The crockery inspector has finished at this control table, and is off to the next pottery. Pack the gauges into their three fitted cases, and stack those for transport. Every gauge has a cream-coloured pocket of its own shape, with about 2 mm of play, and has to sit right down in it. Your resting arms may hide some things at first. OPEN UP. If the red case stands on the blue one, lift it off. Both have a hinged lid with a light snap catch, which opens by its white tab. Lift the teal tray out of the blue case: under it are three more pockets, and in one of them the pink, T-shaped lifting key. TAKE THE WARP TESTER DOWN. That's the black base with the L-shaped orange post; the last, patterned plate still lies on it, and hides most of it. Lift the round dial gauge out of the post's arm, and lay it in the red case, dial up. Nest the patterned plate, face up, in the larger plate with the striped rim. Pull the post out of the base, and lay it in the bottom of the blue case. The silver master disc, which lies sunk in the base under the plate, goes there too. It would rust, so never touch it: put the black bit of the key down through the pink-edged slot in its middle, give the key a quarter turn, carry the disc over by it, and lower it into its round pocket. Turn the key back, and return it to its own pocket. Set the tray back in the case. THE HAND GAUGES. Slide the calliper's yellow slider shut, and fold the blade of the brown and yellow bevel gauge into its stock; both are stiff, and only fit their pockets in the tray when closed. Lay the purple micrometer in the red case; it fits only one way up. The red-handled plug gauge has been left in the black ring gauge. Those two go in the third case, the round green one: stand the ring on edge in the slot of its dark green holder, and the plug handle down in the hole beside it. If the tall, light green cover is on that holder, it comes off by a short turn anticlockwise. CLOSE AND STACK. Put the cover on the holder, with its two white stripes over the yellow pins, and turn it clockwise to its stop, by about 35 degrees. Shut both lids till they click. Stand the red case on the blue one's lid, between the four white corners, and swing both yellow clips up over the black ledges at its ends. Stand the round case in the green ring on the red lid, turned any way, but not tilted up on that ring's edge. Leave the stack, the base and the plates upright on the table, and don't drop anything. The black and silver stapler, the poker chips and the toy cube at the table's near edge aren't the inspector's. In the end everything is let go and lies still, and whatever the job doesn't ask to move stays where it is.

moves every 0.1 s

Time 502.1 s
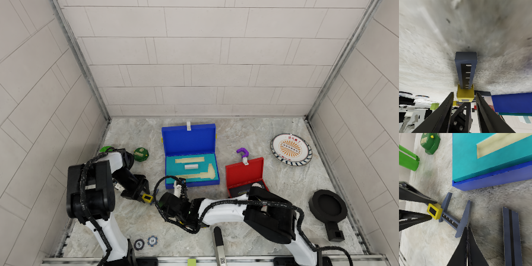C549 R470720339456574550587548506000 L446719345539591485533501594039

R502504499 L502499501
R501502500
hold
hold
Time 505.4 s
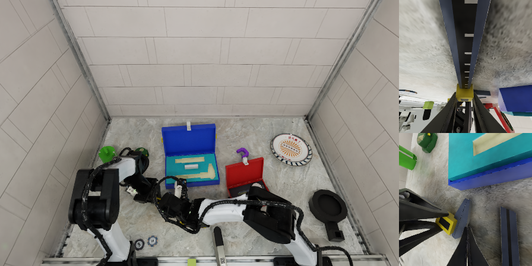C549 R471721339456575550588547506000 L460719341540591486532501595026

L503500498500501500490
L502500498
L502500498500501500504
R498498500 L502500498
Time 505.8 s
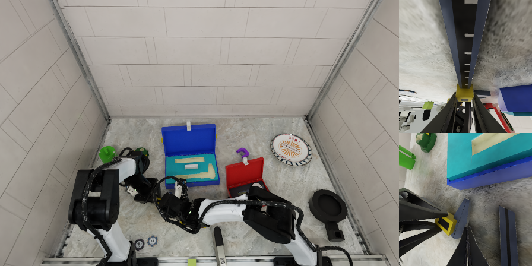C549 R471722339457575550588547506000 L460719341540591486532501595026

R498498500 L501500498500501500490
R503490496500500500500 L501500498
R507482492500500499500 L501500498500501500504
R513469489500501498500 L497497498
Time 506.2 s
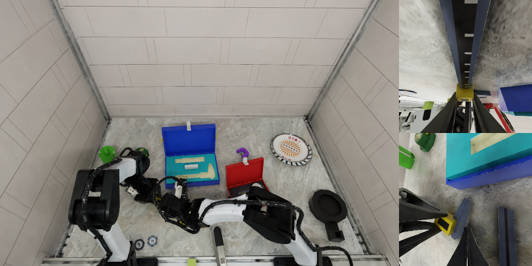C549 R472721338458576550589546506000 L460719341540591486532500595026

R517456485500501498500 L491494498499501500490
R515458487 L490494499
R522459493501500500500 L491486499498500501504
R531467500501500500500 L491479499
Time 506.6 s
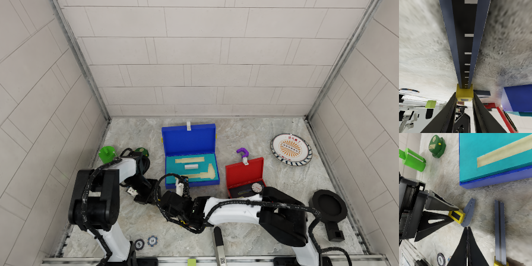C549 R474711335456575549588548506000 L460719339540590483534503594026

R543471503 L492480499499504501490
R546467504501499499500 L493483501502510501490
R544466503 L494488501504515501504
R543468500501497498500 L494492504504512501500
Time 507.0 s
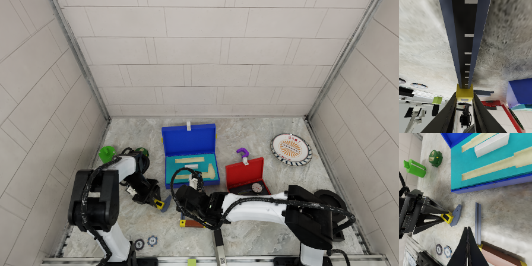C549 R487703337456575550588548505000 L460716337539590479541504591026

R543471498500497497500 L495495507504507501500
R543476498499497496500 L496497511504503501490
R545476498499497496500 L496499511504502501490
R547477498499497496500 L496501511504501501504
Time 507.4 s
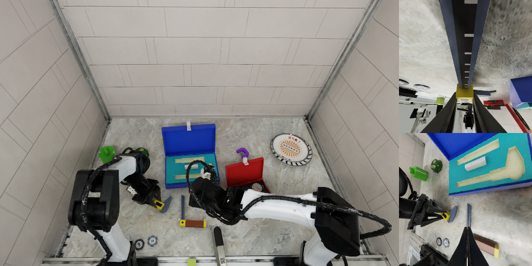C549 R498695338456575550588548506000 L460716337538590478544503590026

R546478496499497496500 L495503511504501501500
R542480496499497496500 L495505510503501501490
R536483496499497497500 L495506508
R531488495499497497500 L495506507502501501504
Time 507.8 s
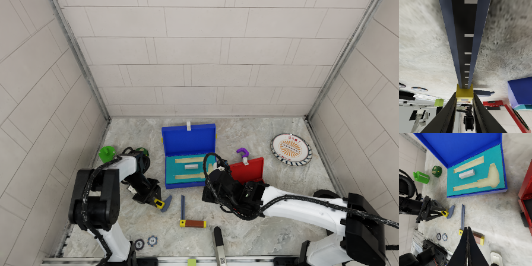C549 R509688340456574550588548506000 L460717338538590480545501589026

R524493494499498497500 L495504506
R520493494499498497500 L495504505501501501490
R518493496 L495504504
R518492497500499498500 L495504503500500501504
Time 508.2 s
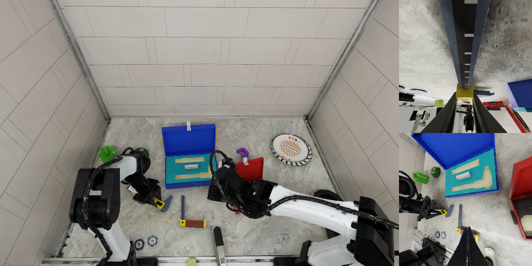C549 R513686340456575549588547506000 L460718338538590480545501589026

R517491497 L495504504
R515491496500499500500 L495504503501500501490
R515493496 L495504503
R515494497500499499500 L495503503501500501504
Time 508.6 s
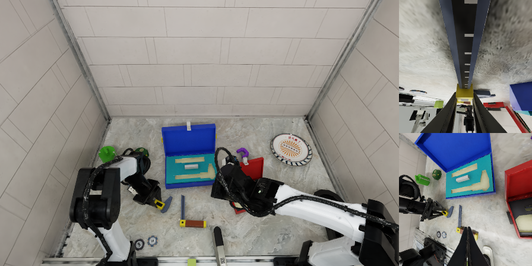C549 R515683341456574550587548505000 L460719338538590479545501589026

R513495496 L495502504
R511497495 L495502505501500501490
R510498494 L495502505
R509499494 L496502505501500501504
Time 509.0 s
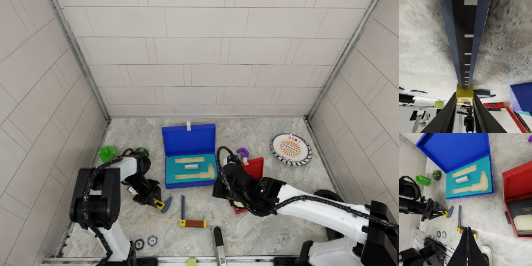C549 R516683341456574550587548506000 L460719338538590479545501589026

R509499495 L497501504
R508498495 L498501504501501501490
R508498495 L498501504
R507498496 L498501504501500500504
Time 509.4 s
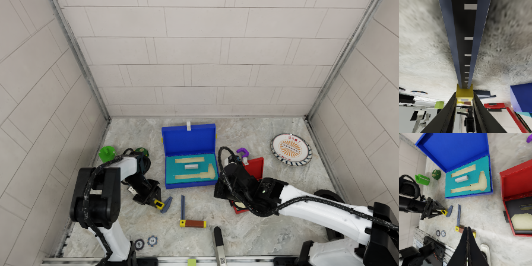C549 R518682340456574550588548506000 L460719338538590479546502589026

R504499497 L498501504
R502502499 L499501503501500500490
R501502499 L499501503
L499501503501500501504
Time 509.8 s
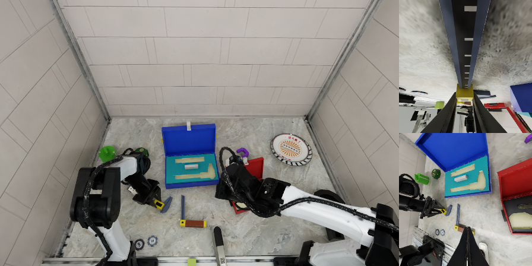C549 R519682339456575550588547507000 L459719338538590479546502589026

L499501503
L499501503501500500490
L499501503
R485505499502493498540 L499500501500500500504
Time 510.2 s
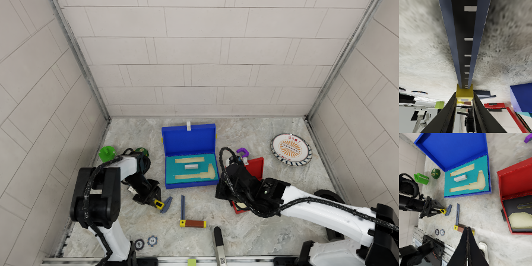C549 R519682339456575549588547507007 L459719338538590479546502589026

R471510498504485495540 L500499500
R460516498505479491527 L500499500500500500516
R450517498506476491500 L500499500500500500516
R457504501506481496500 L500499500500500500512
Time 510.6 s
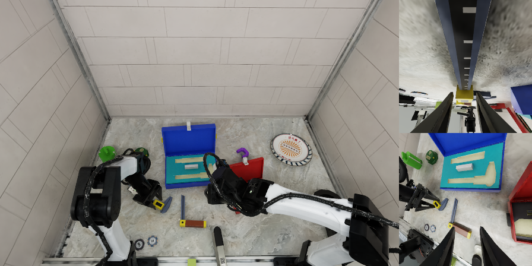C549 R511691338458580542591536523042 L459720338538590479546502589041

R457501502507481497500 L497489497499500500500
R456502501507480496500 L495479495498500500500
R449508500506477494500 L493466494496500500500
R448514498506476492500 L492455493496500500500
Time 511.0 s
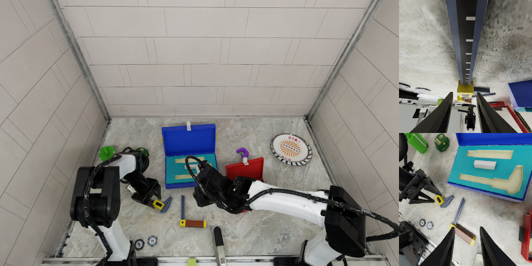C549 R502693338456582538587529539042 L459717338538590477546503588041

R451515497505476492500 L482453491501503506500
R454514497505477491500 L472456487506506512500
R466509496504482493500 L474468485505506512500
R470510496503484493500 L470471485506508513500
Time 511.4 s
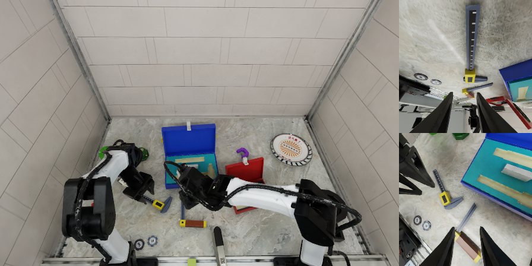C549 R488699338456584532578518559042 L452705338529594482550501587041

R472513495502484492500 L466472486507509514500
R471514495502484492500 L465472487508509514500
R470517494502483491500 L461469488510509514500
R471518492502482491500 L459470489511510515500
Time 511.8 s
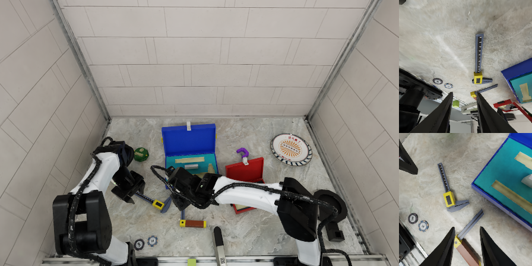C549 R480703338458586528570511571042 L441698336516598489556500583041

R472517493502484492500 L461474490510510514500
R473518492501483491500 L460475491511511515500
R473519492501483490500 L458476492512511515500
R474517493501484491500 L460477493512510514500
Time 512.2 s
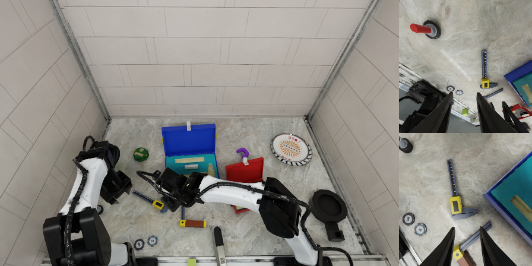C549 R471706338460589524559505581042 L429692333504600499562498578041

R474516493501486492500 L460478493513510515500
R476515493500489494500 L463480495512510514500
R476513494500491496500 L465482496511510514500
R480512494500493496500 L470485497510509512500
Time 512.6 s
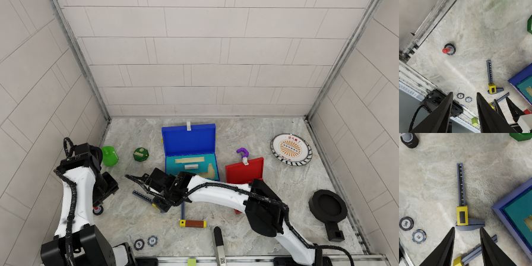C549 R464709338461590522550501586042 L418687331493599509567498574041

R488511494499495497500 L476488497509506510500
R493509494499497497500 L481489497508504508500
R498508494499498497500 L484491497507502507500
R496507494 L487492499506501506500
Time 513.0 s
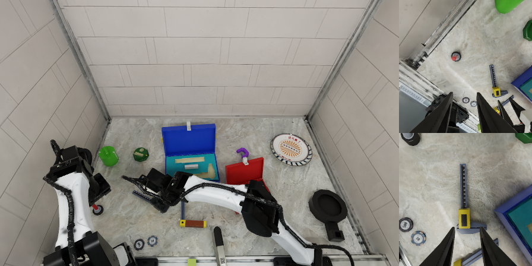C549 R462709338463590521548500588042 L413684330488598515570498572041

R496507495 L488493499506501506500
R495507495 L489493499506500505500
R497507495 L489492499506500505500
R498505497 L490492499507500505500
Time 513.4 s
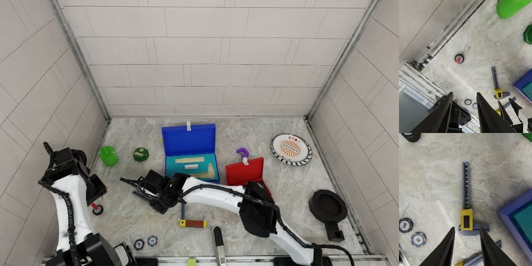C549 R461711337464591520547500588042 L410683328486598516569498572041

L492493501506500505500
L495494502506500504500
L497495503505500504500
L497496503504500503500
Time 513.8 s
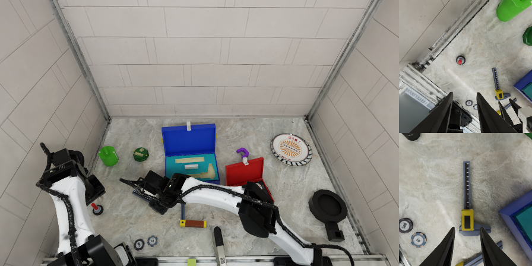C549 R461711337464591520547500588042 L409683328485597518569498572041

L497496503504500503500
L497496503504500503500
L498496502504500503500
L498497501503500502500
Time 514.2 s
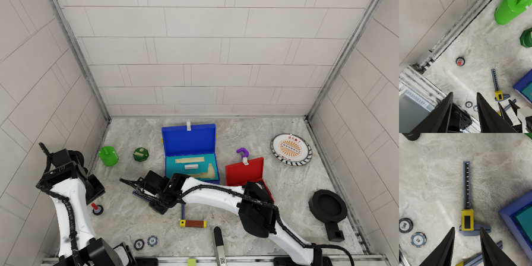C549 R461711337464591520547500588042 L409682329483596521570497572041

L498499501
hold
hold
hold
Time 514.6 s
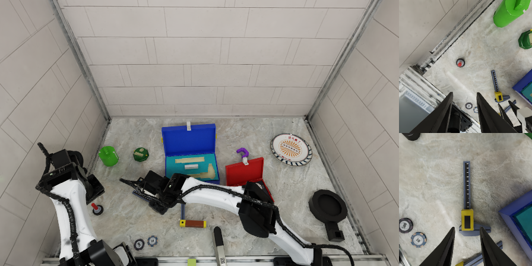C549 R461711337464591520547500588042 L408682329482596522570497572041

hold
R497506502500500501500
R494510504
R492514505500500502500
R493511504
R494509503
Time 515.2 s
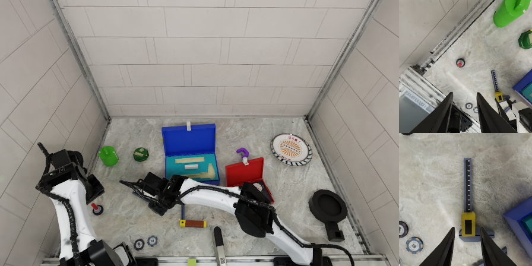C549 R460715337464591519547500589042 L408682329482596522570497572041

R495507503
R495510503
R497513502
R498516502499500499500
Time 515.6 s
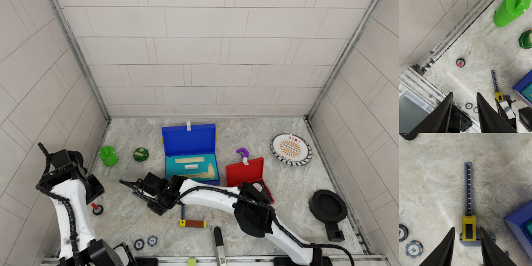C549 R459716337462590520546500589042 L408682329482596521570497572041

R499516502
R499512502
R500506502
R499500503
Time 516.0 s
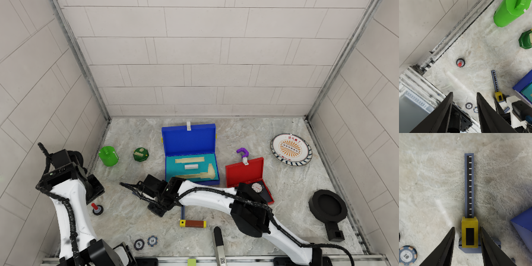C549 R459720337464591518546500589042 L408682329482596521570497572041

R499499503
R499499503
R499499503
R499499502
R499499501
hold
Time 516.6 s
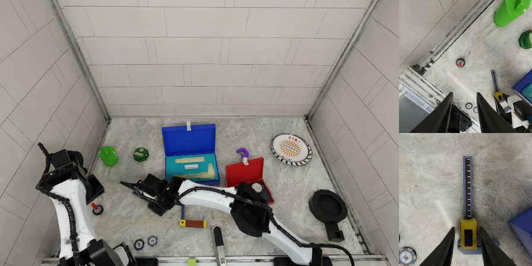C549 R458719338463591519547501588042 L408682329482596522570497572041

hold
hold
hold
R501501499
R501501499500500499478
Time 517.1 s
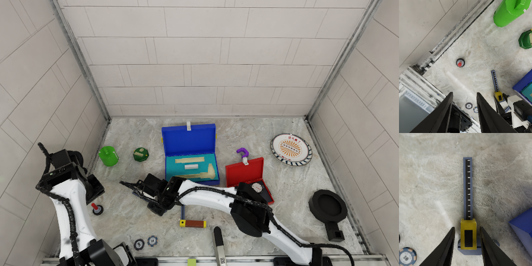C549 R458719338463591519547501588037 L408682329482596522570497572041

R501501499500500499478
R501501500500500500488
R502501500500500499494
R502501500500500499494
R501501499500500499494
R501501500500500499504
hold
R504494499
R506487498499500498500
R506480498
